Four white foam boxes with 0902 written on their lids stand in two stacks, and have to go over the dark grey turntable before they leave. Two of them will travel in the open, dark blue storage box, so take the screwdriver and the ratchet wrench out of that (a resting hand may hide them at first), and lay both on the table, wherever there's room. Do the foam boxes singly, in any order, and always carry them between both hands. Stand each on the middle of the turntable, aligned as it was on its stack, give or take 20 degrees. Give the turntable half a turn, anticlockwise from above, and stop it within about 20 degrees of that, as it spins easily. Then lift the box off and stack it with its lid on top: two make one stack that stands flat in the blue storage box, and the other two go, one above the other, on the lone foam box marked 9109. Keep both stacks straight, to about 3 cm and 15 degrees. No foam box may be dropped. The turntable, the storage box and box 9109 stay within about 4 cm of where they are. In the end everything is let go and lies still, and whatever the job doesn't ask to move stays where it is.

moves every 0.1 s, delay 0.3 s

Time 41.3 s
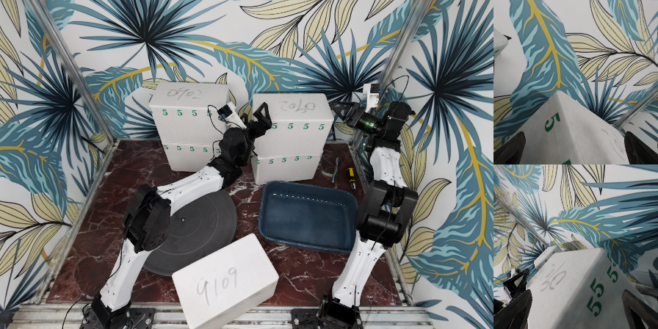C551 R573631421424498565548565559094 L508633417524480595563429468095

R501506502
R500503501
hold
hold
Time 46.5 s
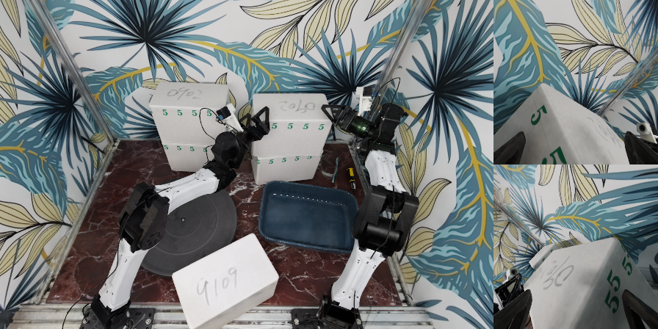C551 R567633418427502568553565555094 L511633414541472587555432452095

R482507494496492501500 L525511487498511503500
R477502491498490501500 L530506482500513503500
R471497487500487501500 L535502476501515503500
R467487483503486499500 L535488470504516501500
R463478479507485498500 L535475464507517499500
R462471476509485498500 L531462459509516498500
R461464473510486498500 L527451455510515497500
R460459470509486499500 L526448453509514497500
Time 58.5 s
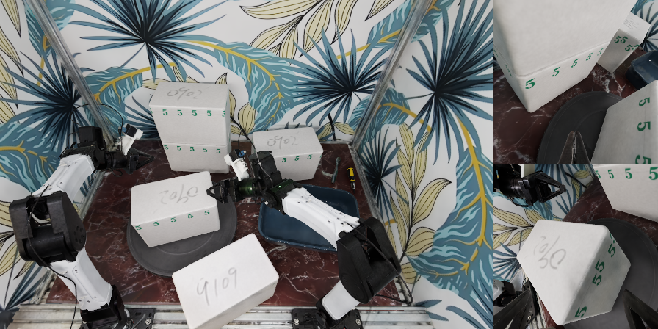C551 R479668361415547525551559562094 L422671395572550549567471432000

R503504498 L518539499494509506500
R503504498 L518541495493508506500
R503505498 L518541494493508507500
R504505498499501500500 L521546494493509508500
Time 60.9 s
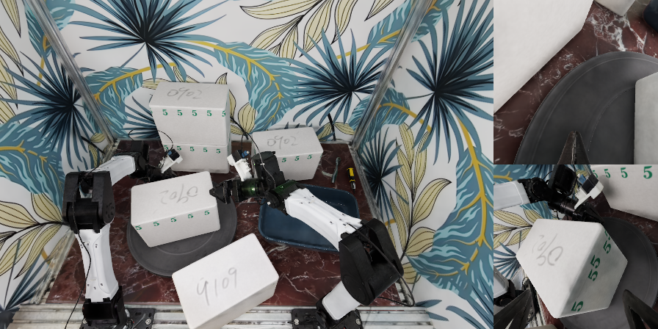C551 R481668361415547526552559562094 L438708397570568522551473418000

L503509493496500500500
L501505495
L500502497
hold
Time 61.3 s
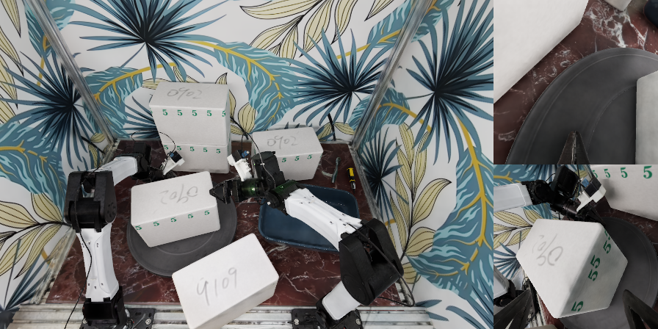C551 R481668361415547526552559562094 L439711395570568519550471418000

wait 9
L499509497498500501500
L497520495497500503500
L485520495500499506500
L473519495503498509500
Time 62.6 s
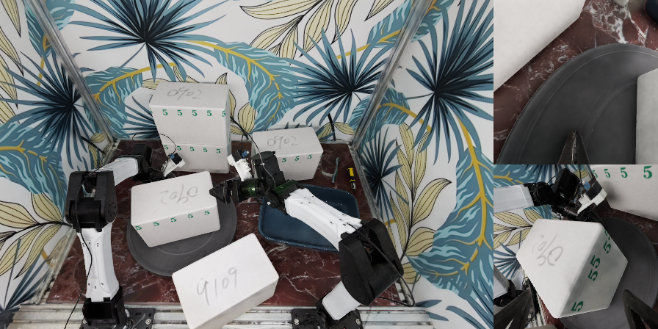C551 R481668361415547526552559562094 L439712394570569518551470419000

L460515491505497511500
L448515487505495514500
L453515488503495513500
L454515483503496514500
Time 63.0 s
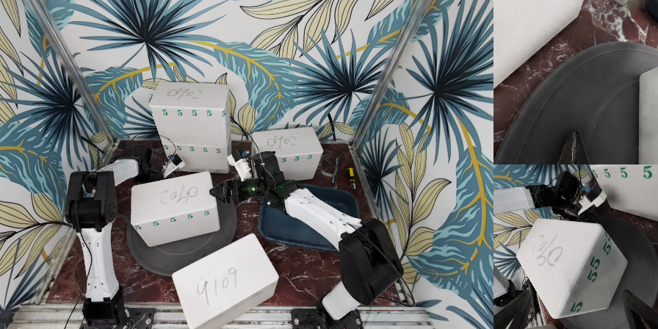C551 R481668361415547526552559562094 L439713394571568520550472418000

L456514479503497514500
L454514476504497514500
L452513470503496514500
L454513466502496513500
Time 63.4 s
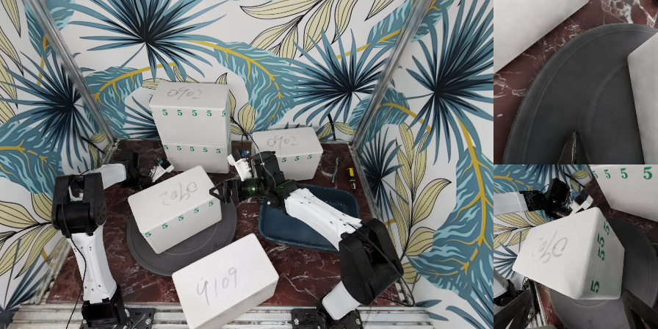C551 R481668361415547526552559562094 L428713390567570526555477419000

L458513465502496513500
L463512462502496513500
L467512459502497513500
L469512458502497513500
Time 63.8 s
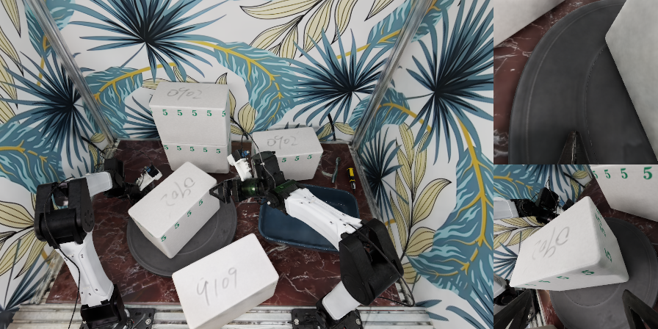C551 R481668361415547526552559562094 L417713381562572531559483421000

L474511457501497513500
L478511454500497512500
L481511454500497512500
L486511453499497511500
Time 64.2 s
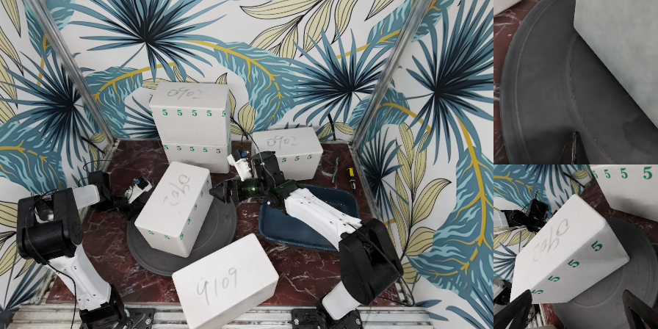C551 R481668361415547526552559562094 L411713369557574536563489423000

L491510453498497510500
L494511452497497510500
L493510464496498509500
L498510464495497508500
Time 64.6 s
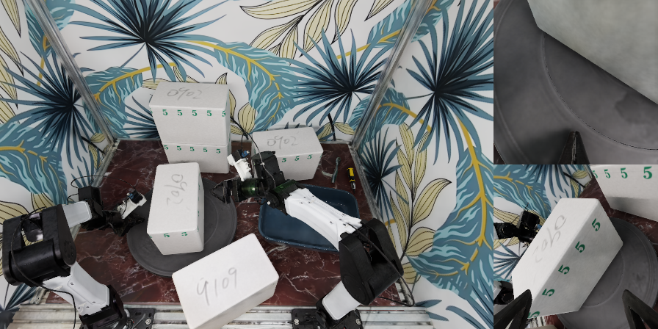C551 R481668361415547526552559562094 L409713355553575539565493425000

L503511462494497507500
L508511454493496507500
L507511459492496505500
L510512460490496505500
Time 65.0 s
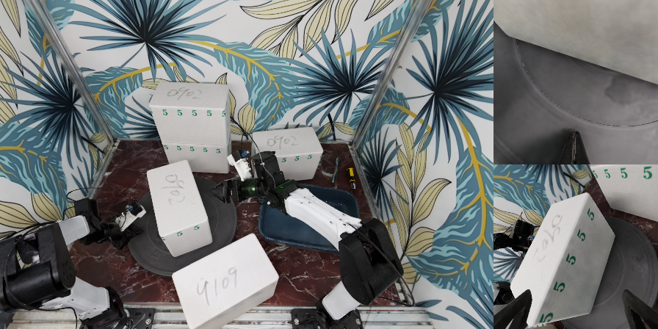C551 R481668361415547526552559562094 L411713345550577540566496425000

L514512459490495506500
L516513457490495507500
L523513457489495506500
L527513460489495505500
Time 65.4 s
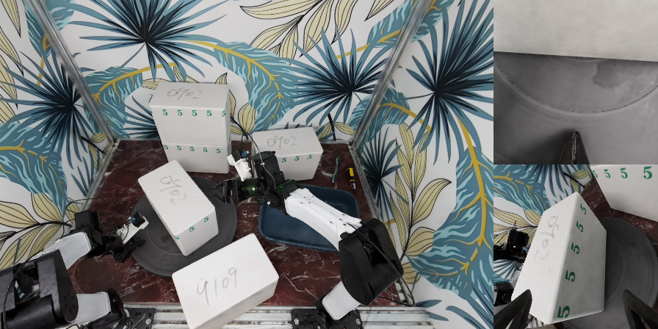C551 R481668361415547526552559562094 L415713335548578541568497427000

L519512469490495504500
L520511478492494502500
L523508488495493501500
L531507492498495500500
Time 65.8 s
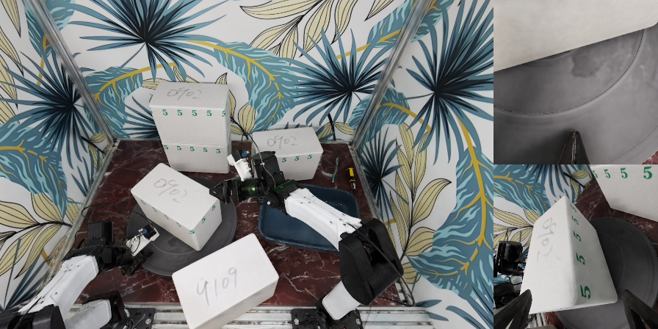C551 R481668361415547526552559562094 L425713325545581539566500425000

L534508495499494498500
L518507501499491498500
L516507504500490498500
L519507505501492497500
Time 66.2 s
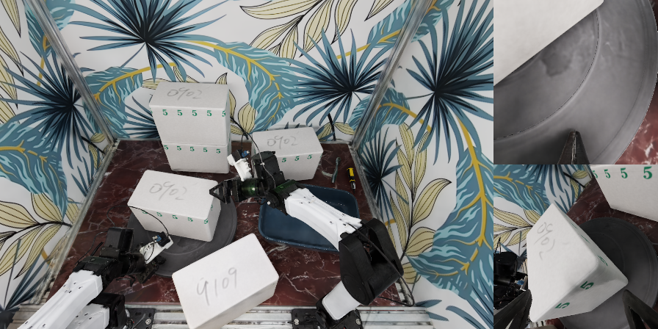C551 R481668361415547526552559562094 L438713320549580534562496421000

L519509504502495499500
L515510503501495499500
L505511500499495500500
L499512498498496502500
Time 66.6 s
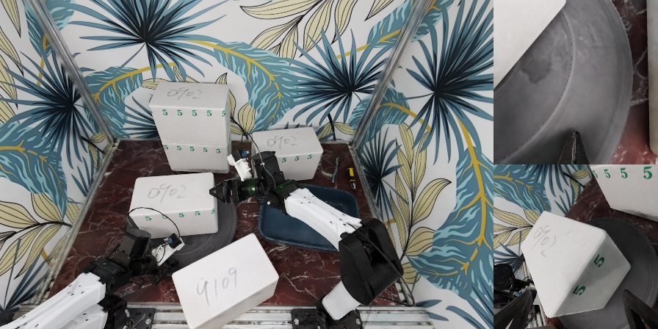C551 R481668361415547526552559562094 L448713319553577534561493421000

R499502499498500500500 L496497497497497501500
R498503499496500499500 L496482496497498500500
R498503499496499499500 L495482496497498500500
R497503499496499499500 L495470495497497498500
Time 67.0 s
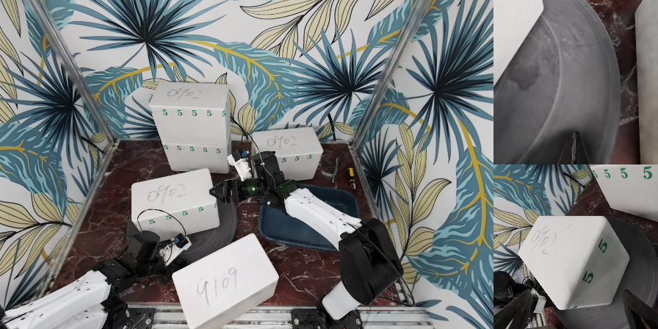C551 R481668361415547526552559562094 L453713320557575535561491421000

R497503498496499500500 L494462494495496496500
R497503498496499500500 L494463495495495496500
R497503499496499500500 L493460496495494495514
R496502500496499500500 L492461493493493495509
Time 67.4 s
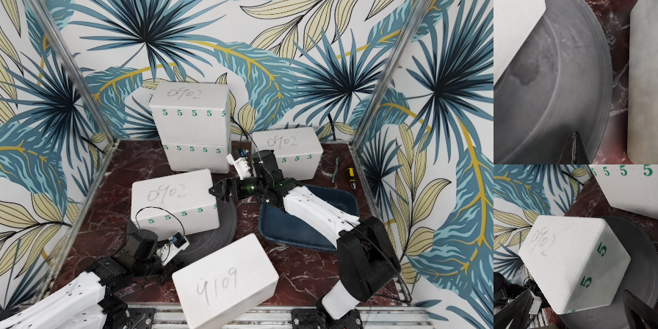C551 R480669362416548524552561560094 L451709317555577532562488422000

R496502500496498500500 L491457493493492495506
R497502499496499500500 L495466495496494495500
R497503498496499499500 L495466498495493495516
R497503498496499499500 L494463500493491495516
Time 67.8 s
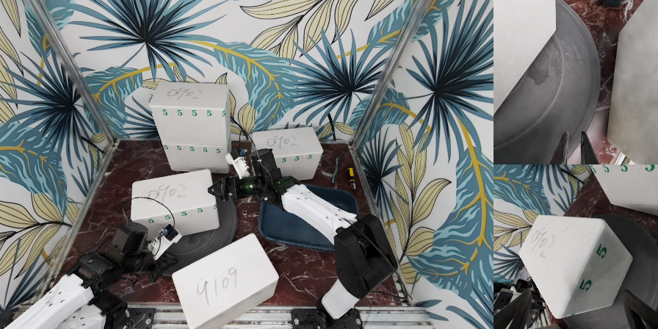C551 R479669363416549523552563558094 L449696317556576532566482427010

R496503499496498499500 L493453504492489494509
R497503499496499500500 L496463504495492494500
R497503499496499500500 L495466503494491494517
R497503499496499499500 L493466503493489494517
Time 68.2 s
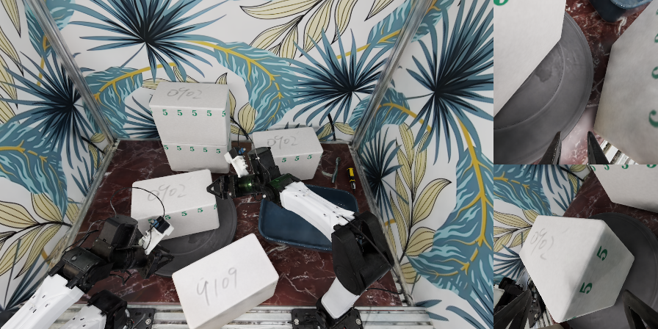C551 R478669363416549521552564557094 L447685316557576532571475434024

R496503499496498499500 L493458508494487493509
R496503500495498499500 L491454511495485492515
R496504499495498499500 L489456511494484491515
R497505498495499499500 L491466508494486493508
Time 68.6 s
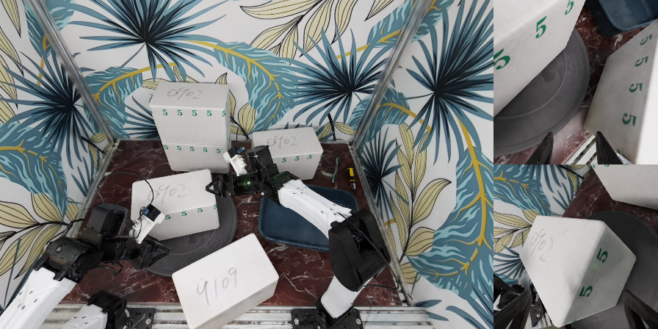C551 R477670364416550519552566555094 L445674318556576533576468444040

R497505498495499499500 L488469509494485493514
R497504499495499500500 L485470511494483492513
R496504500495499500500 L479470517494479491519
R496504499495499500500 L478472519494479491513
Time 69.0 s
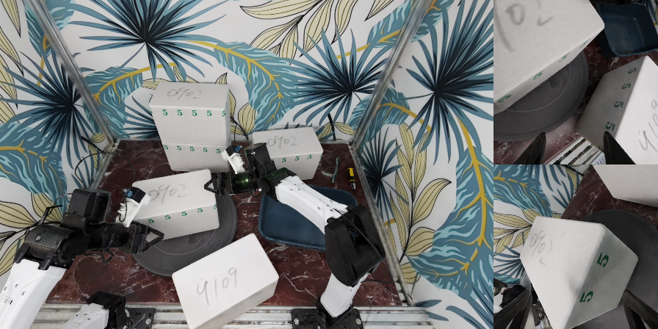C551 R476670365416551517552567553094 L442662322555574538582460459058

R496505499495498499500 L477480518493480491519
R496504499495498499500 L475484519493480491513
R495504499494498499500 L474489521495480491509
R496505498494498499500 L473490523496480491500
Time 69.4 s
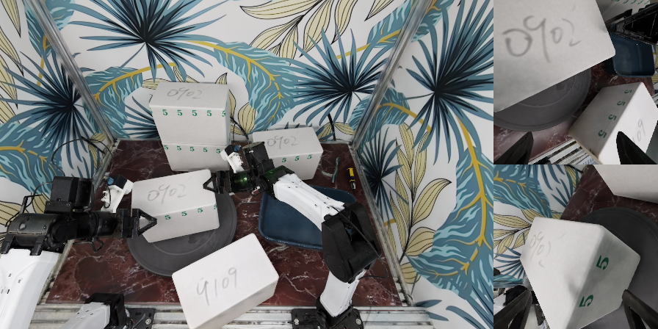C551 R475671366416552515551569551094 L434654328551574544586451482082

R496506498494499499500 L473496525496480491500
R497506498494499499500 L472499526496480490500
R496506498494499499500 L475503527495480489500
R496505498494498500500 L476506529495480489500
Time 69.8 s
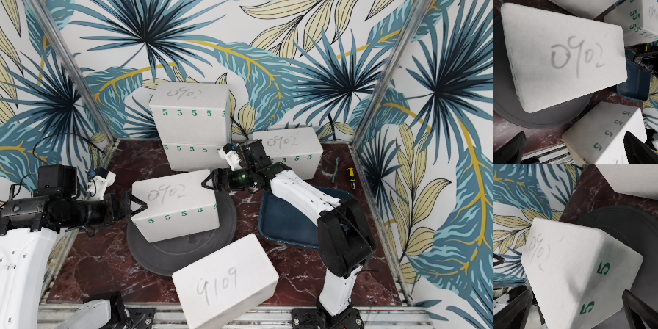C551 R474671367416553512551571549094 L425654335546576546582444509093

R496506498494498500500 L484510529495483488500
R496506498493498499500 L490515529494485487500
R496506498493499499500 L497519528493486486500
R496506498494499499500 L501518527493487487500
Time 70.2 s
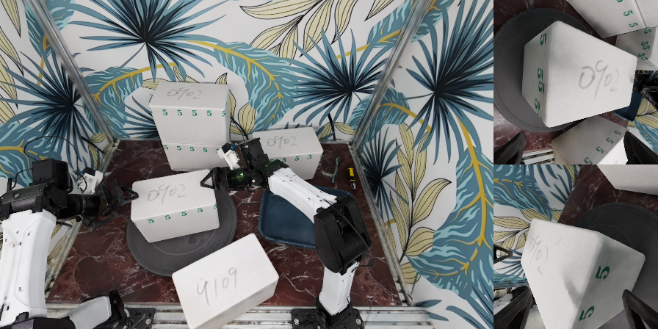C551 R473672368416553510551573546094 L417658342544576547572438532093

R498506496495499499500 L502510522497490490500
R498505496496499499500 L505507518500494494500
R498504496496499500500 L506507514502498496500
R498503496497499500500 L507509511502500497500
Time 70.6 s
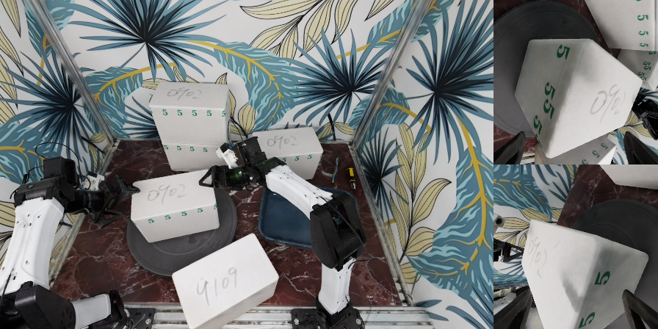C551 R471673369416554507552574543094 L416666348548576543558436550093

R498503497497498500500 L506509510502500498500
R498503497497498500500 L505505509503500499500
R498500497499498500500 L501499509505500500500
R498497497502499500500 L496495509506500501500
